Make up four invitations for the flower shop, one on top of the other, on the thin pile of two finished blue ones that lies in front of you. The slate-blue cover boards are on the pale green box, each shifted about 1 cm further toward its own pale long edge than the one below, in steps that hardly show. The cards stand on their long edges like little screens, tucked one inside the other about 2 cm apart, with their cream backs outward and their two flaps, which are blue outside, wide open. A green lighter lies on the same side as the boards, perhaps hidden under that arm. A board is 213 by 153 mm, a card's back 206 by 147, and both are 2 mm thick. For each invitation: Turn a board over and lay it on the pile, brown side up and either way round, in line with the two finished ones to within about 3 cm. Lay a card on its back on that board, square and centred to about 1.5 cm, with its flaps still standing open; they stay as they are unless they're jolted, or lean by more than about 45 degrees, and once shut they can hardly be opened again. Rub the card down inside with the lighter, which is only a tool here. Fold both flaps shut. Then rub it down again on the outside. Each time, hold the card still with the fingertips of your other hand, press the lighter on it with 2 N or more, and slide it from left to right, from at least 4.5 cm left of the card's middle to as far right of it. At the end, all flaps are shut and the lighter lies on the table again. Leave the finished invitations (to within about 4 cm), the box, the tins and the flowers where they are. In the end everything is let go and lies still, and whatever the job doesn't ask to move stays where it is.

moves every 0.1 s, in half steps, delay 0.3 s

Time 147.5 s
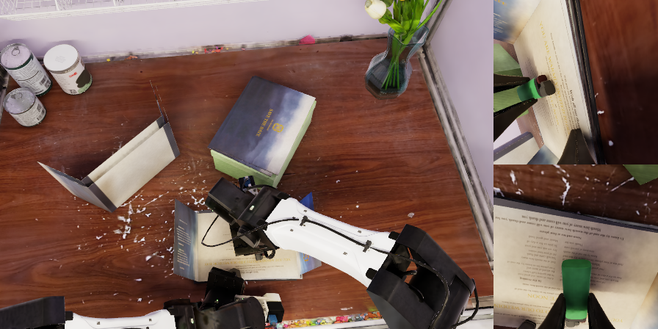C564 R499709305498599512598500521023 L487711290522569569481572434000

R584502497500498474490 L408574458475504547500
R586502497498498474490 L408574458475504547500
R584502497498500474490 L408574458475504547500
R582502497498498474490 L408574458475504547500
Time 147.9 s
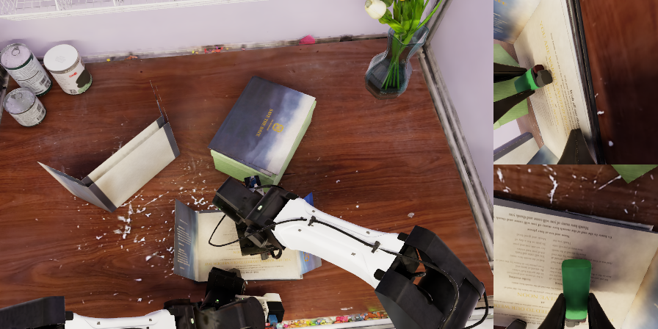C564 R502709305498599512598500521023 L487711290523569569481572434000

R584502495500498474490 L408574458475504547500
R584502495500498474490 L408574458475504547500
R584500495500498474490 L408574458475504547500
R584502495500498474490 L408574460475504547500
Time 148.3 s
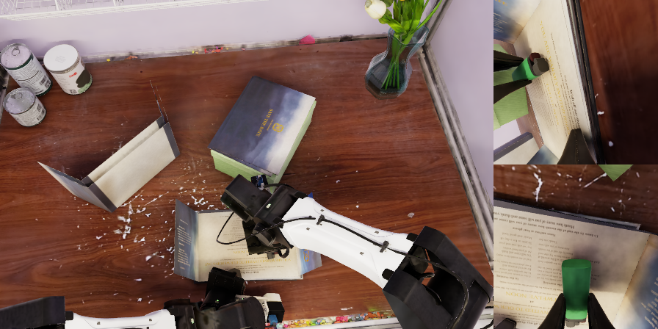C564 R505709306498599512598500521023 L487711290523569569482572434000

R582502495498500474490 L408574460475504547500
R576502495500500474490 L408574460475504547500
R568500494497498476490 L406574458475504547500
R536500496499498486490 L420562467480504541500
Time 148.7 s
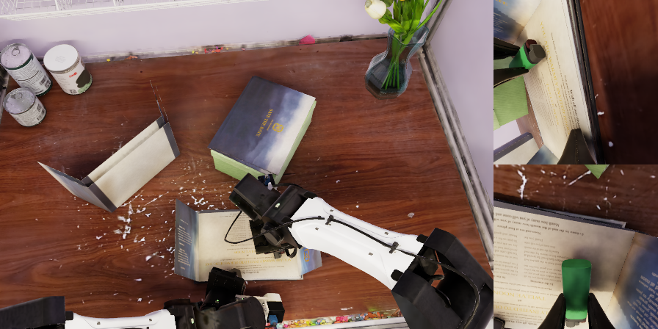C564 R508709306498599512598499521023 L487711290523569569482572433000

R512500499500498492490 L430552472484502535500
R494500500500498500490 L437546476486502531500
R480500501502498504490 L443540481488500527500
R480500505 L445538481488500527500
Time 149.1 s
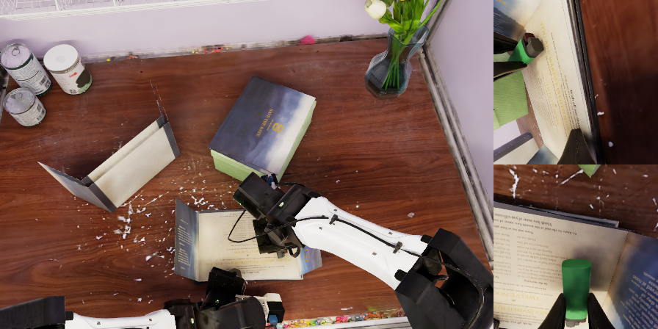C564 R510709306498599512598499521023 L487711290523569569482572433000

R482500505 L453532485491500523500
R484500503 L459526488493498520500
R484500503 L462522492495498518500
R484500503 L466518494497498516500
R484500503 L470514494497498514500
R486500503 L476510497499498510500
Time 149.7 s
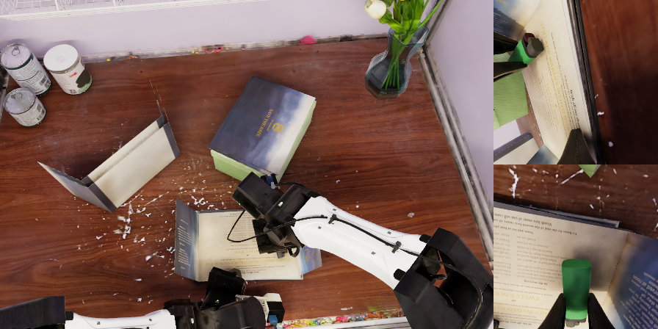C564 R509709306499599512598499522023 L487711290523569569482572433000

R486500503 L480506499500496508500
R486500503 L482504501502496506500
R486500503 L484504499500498506500
R486500503 L484506499500498506500
R488500503 L482506499500498508500
R488500503 L482506499500498508500
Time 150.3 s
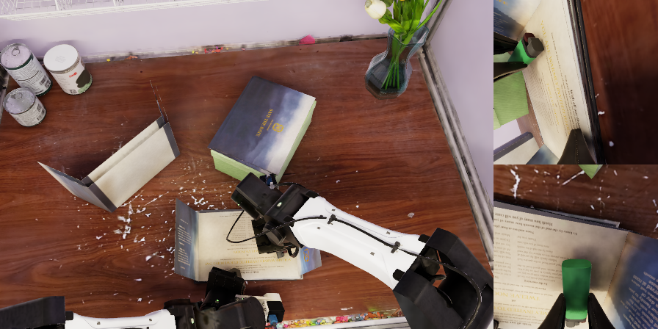C564 R509709306499599513598498522023 L487711290522569569482573434000

R488500503 L482506499500498508500
R488500503 L482506499500498508500
R488500503 L482506499500498508500
R488500503 L482506499500498508500
R488500503 L502490500502498496500
R488500503 L522472503505498486500
R488500503 L522444503507500486500
R488500503 L524416501507502484500
R488500503 L512392503505498484500
R490502503 L500376504503496484500
R492502504 L484384503501494488500
R494502504 L464396504498490494500
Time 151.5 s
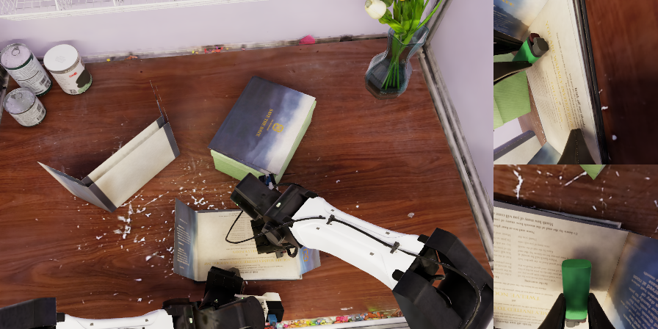C564 R509709306499599513598498522023 L487708290523569569482573434000

R494502504 L452404505496486498500
R494502504 L448404505496484498500
R494502504 L464424502496488496500
R494500504 L452434503498488496500
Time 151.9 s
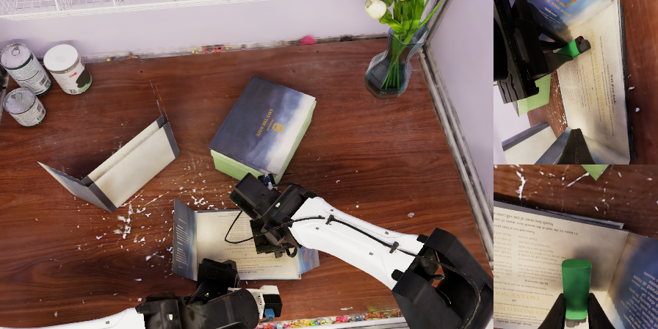C564 R508709306498599513598499522023 L485693291524568569486573433000

R496500504 L440440506498488496500
R496500504 L425430510498486494500
R496500504 L447432509501488490500
R496500504 L445448509502492492500
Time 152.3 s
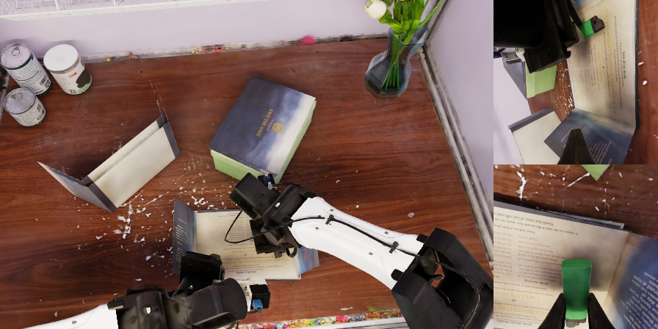C564 R508709306498599513598499522023 L477684291518571568488570430000

R496500504 L435470508504494494500
R498500504 L419478513504492496500
R498502504 L433484508506496496500
L455512511508498498500
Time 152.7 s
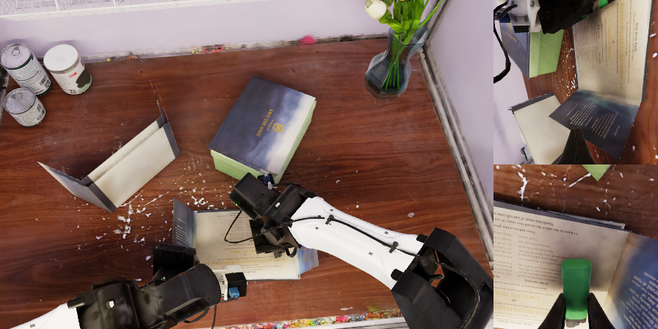C564 R508709306498599513598499522023 L467678293514572568494569428000

L471542516510500499500
L483536517510502497500
L529516520515506489500
L575498522521512483500
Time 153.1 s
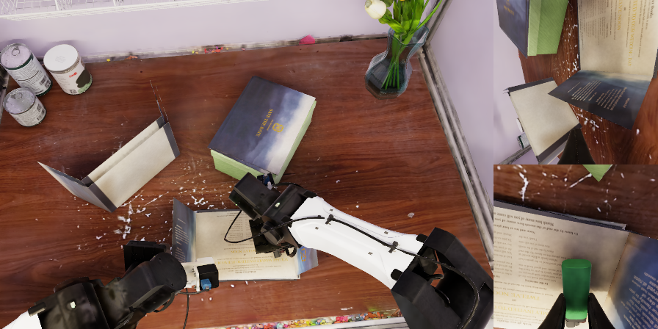C564 R508709306498599513598499522023 L455680294510573568496569427000

L579494521521512483500
L585490519519510485500
L589476519521510483500
L593464518521508479500
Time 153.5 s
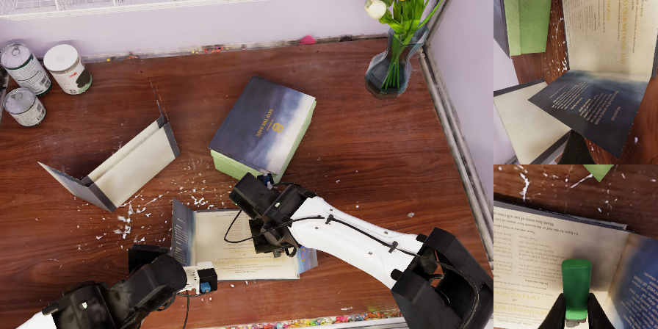C564 R508709306497599513598500522023 L456689295510573568492569428000

R510494505502500496490 L599466516521508477500
R520490505502500492490 L603468514522508475500
R522488505502500492490 L587466515520506475500
R522462503504498492490 L587474511518506475500
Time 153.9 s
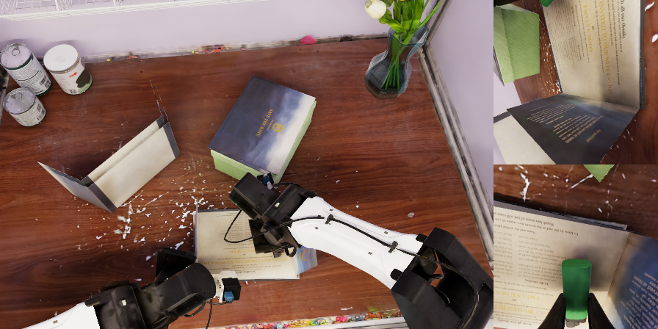C564 R508709306497599513598500522023 L466695295514573567484569429000

R526436504506494492490 L592480507516506475500
R524408501508492494490 L588486501513506477500
R528386500508490494490 L578484499513502477500
R530372496510488495490 L570476498514498475500
